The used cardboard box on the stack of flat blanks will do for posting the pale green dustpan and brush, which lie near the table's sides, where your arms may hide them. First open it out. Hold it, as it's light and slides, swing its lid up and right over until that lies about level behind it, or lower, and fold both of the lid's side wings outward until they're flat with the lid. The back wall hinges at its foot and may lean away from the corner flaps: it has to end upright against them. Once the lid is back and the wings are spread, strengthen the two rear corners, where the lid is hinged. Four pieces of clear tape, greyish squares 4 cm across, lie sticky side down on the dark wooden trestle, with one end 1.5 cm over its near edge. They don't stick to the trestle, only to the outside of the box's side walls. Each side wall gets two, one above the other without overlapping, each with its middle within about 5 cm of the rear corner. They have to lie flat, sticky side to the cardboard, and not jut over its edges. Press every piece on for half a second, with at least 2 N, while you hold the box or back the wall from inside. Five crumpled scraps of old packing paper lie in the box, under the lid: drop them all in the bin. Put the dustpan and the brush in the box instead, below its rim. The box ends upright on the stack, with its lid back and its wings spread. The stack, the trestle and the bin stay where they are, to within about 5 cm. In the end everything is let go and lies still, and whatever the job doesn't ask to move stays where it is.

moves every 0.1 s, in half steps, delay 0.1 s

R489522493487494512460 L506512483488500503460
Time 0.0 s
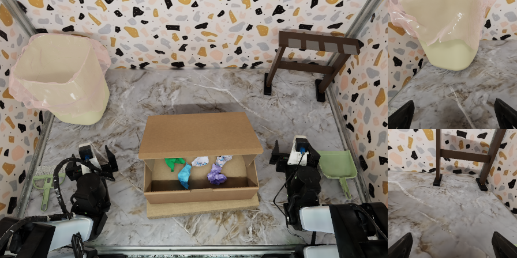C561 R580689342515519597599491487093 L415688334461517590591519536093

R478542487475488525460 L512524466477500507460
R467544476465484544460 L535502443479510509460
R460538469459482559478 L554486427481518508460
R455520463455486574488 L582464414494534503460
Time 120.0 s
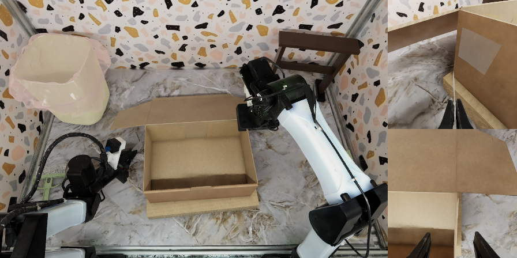C561 R540663343493596527600505507050 L451694336557531576580499441002

R507570523505504495500 L494482517512492501499
R505552526510504497500 L490472517516490500499
R507544525512504499500 L490474515514490500499
R510538517508504497500 L492476515514492500499
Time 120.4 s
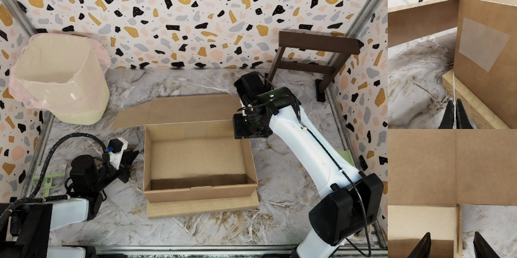C561 R540676343496597523600503506050 L451695337557532576580499441002

R513532508503504496500 L492480513510492499499
R511510511505502495500 L493482511508494499499
R511502511506502497500 L495490507506494499499
R511498511505502495500 L496494502
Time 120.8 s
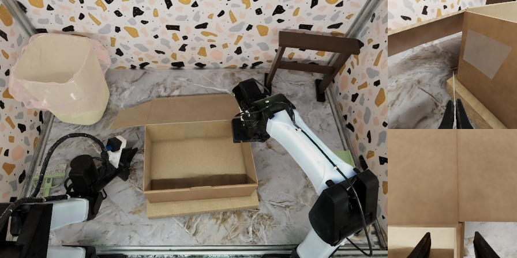C561 R540682343496597523600503506050 L450693339555528579582501443002

R513498507505502495500
R513496505505502495500 L500502498
R513496505503502496500 L500506496
R511494505503502496500 L502506496
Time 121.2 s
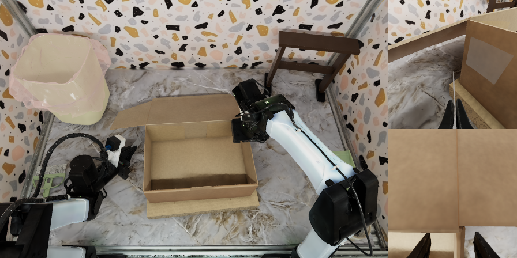C561 R540683344496597524600503506050 L450692339553526580583502444002

R507492505 L502506496
R506492503504502498460 L502506496
R502492504502500500460 L502506496
R502492502502500502469 L500506496
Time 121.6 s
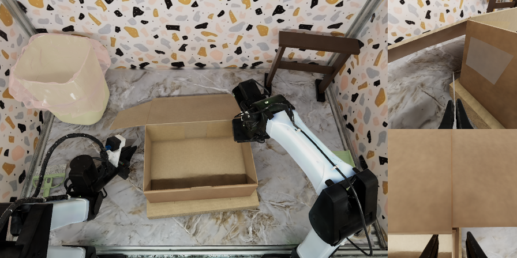C561 R541683344498597524600500505021 L450692339553526580583502444002

R500492502502500502490 L500506496
R498492500 L500504498
R498494500
R500494500
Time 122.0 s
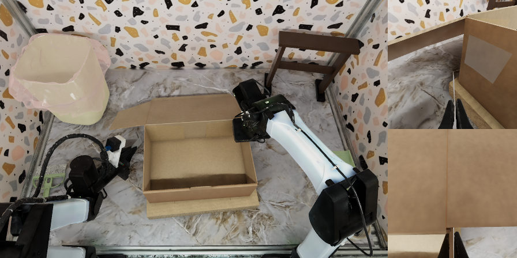C561 R541682344498597525600501505004 L450692339553527580583502444002

R500494500
R500494500
R498496500
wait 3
L507504505500500500499
L514508514502498500499
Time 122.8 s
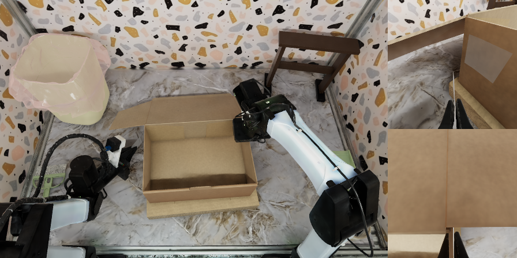C561 R541682344498597525600501505004 L450692339553527580583502444002

L522508515
L524498517506496499499
L522482515510494499499
L520476514510494499499
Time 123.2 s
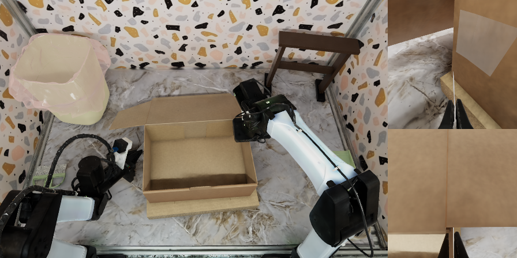C561 R541682344498597525600501505004 L454697338555531578582500443002

L519476510510494499499
L519478506508494499499
L519478504508496499499
L516478502508498499500
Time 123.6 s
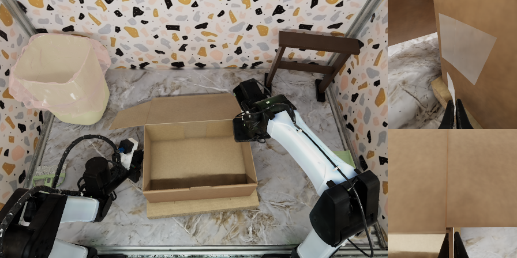C561 R541682344498597525600501505004 L458697338555531578582500442002

L507478505510496499500
L503478506510496499499
L499478506510498497499
L499478506508498497499
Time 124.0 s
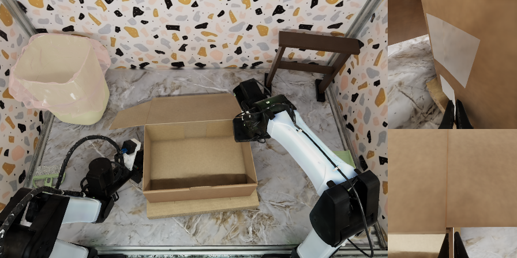C561 R541682344498597525600501505004 L460697337554531578582501443002

L499478506508498497514
L499478506508500497509
L495478507508498499506
L498480504508500497500
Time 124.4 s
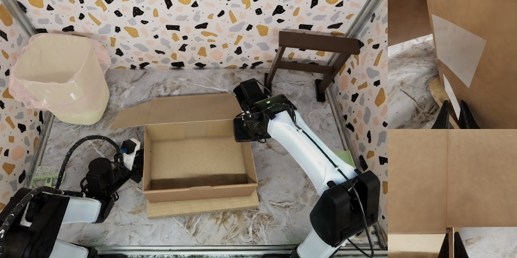C561 R541682344498597525600501505004 L459697338553531579583501444011

L500486496506502499500
L499492488
L503496475502504500500
L506496465502506500500
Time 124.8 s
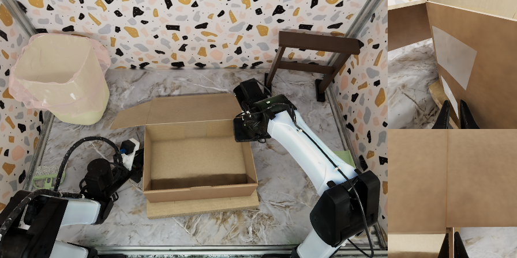C561 R541682344498597525600501505004 L459695337554528579582502443011

L506496463502516498500
L502496466502526498500
L496492484503538496500
L486492502503546496500
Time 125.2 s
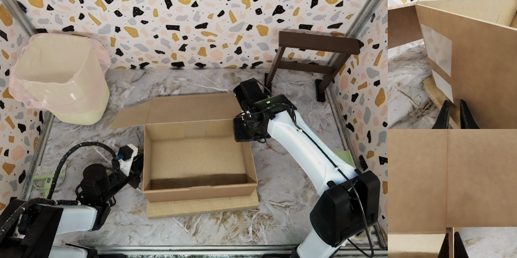C561 R541682344498597526600501505004 L459694333559526576579501438011

L482494518503546496500
L481494528502544496500
L483500526500530498500
L485504522498520498500
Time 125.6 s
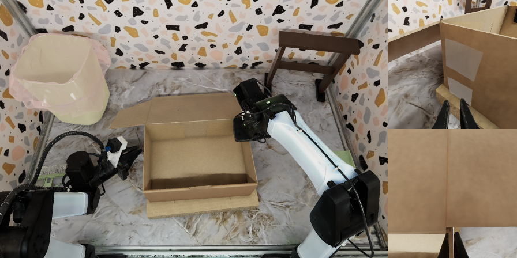C561 R541682344498597526600501505004 L453691338570521568569503428011

L493510509494512499500
L498514502492508499500
L500514498492506501500
L500514498492504501500
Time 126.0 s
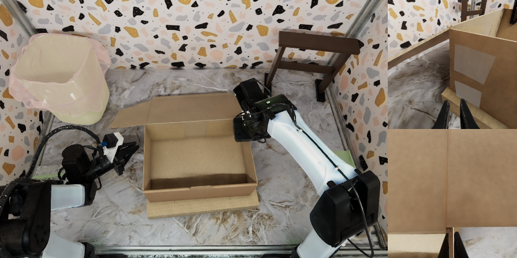C561 R541682344498597526600501505004 L452690341574520565565503424011

L498512500492504501500
L498510502494504501500
L498508502
L498508500
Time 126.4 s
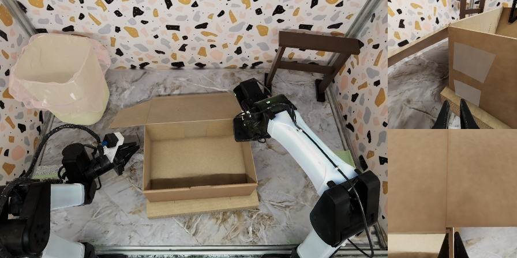C561 R541682344498597526600501505004 L452691341575521563564503423011

L500508498
L500506498
hold
hold
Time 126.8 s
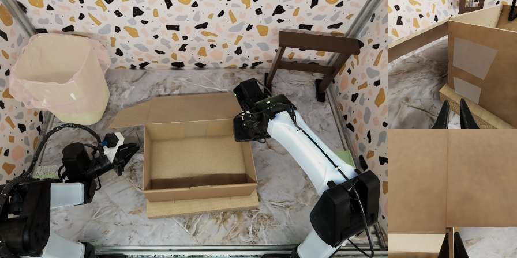C561 R541682344498597526600501505004 L452692340575522562564501423011

hold
hold
L511500509504496500490
L522504515508494499490
L532512514506494499500
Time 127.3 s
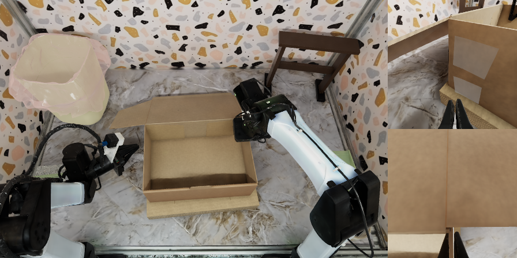C561 R541682344498597526600501505004 L452692341575522562564501423001

L537514510504496500500
L527508505502496500500
L514502502
L506498503
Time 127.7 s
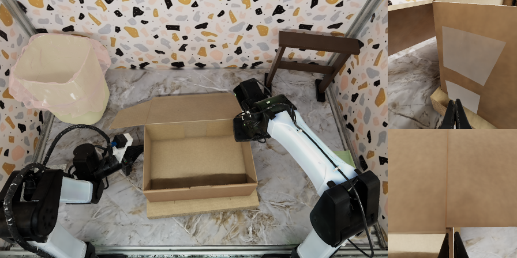C561 R541682344498597526600501505004 L457696341576522561563501422000

L506498501
L508500499
L508502499
L506502499
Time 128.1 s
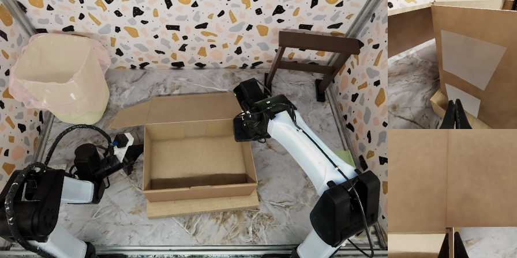C561 R541682344498597526600501505004 L458695342575522562563502423000

L504502500
L510500499
L514498498
R496500498 L520500496
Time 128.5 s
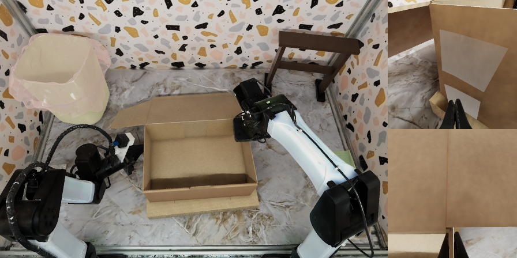C561 R541682344498597526600501505004 L459695342575522562563501423000

R490500499 L520500496
R486500500 L523500491
R482500502 L529500486500500500500
R482500502 L526500485
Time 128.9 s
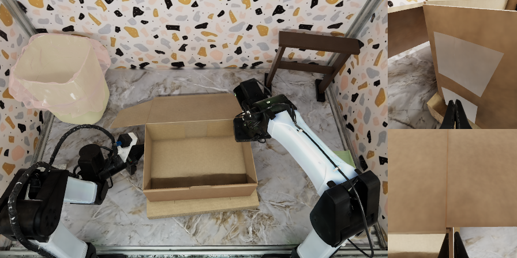C561 R541682344499597525600500504004 L460696342573523564565502424000

R482500502 L524500483
R480502502 L522500481
R480502502 L522500481500506498500
R480502502 L522500481500506498500
